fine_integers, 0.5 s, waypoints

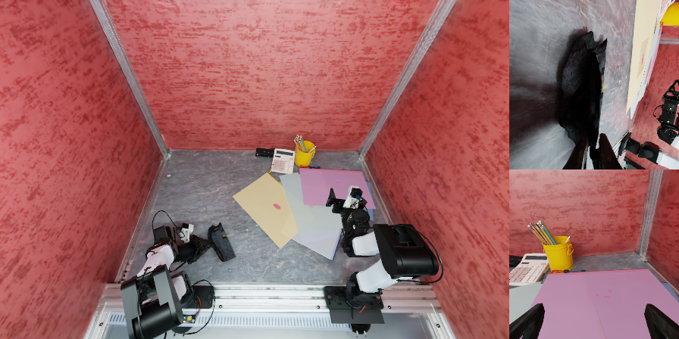R 367 -323 148, 99 -11 -4, -11 -99 -3, 91. L 179 236 44, 44 -70 -56, 31 -47 83, 9. Camera -127 60 897, 64 0 -77, 0 -100 1
36726,-32336,14790,22264,-1563,21351,9100,17888,23573,4450,20963,6116,3110,866

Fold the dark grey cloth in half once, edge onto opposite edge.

36726,-32339,14796,22261,-1566,21354,9100,18519,23538,5421,20625,5502,3718,0
